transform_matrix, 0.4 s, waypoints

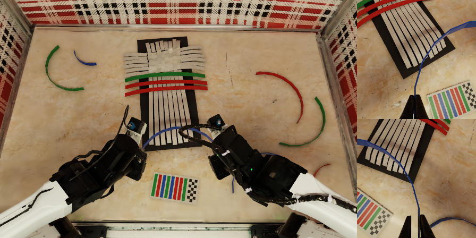R 221 -106 139, 53 25 -81, 46 -89 3, 14. L 222 107 121, 54 -34 -77, -43 -90 9, 1. Camera -2 8 859, 40 -1 -92, -1 -100 1
right matrix: 0.712 0.456 0.534 0.221 0.385 -0.889 0.247 -0.106 0.587 0.030 -0.809 0.139; gripper: 0.014
left matrix: 0.720 -0.432 0.543 0.222 -0.282 -0.897 -0.340 0.107 0.634 0.092 -0.768 0.121; gripper: 0.001

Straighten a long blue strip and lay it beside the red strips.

right matrix: 0.710 0.449 0.543 0.221 0.389 -0.892 0.229 -0.110 0.587 0.049 -0.808 0.137; gripper: 0.010
left matrix: 0.722 -0.436 0.538 0.221 -0.286 -0.895 -0.341 0.107 0.630 0.092 -0.771 0.119; gripper: 0.000
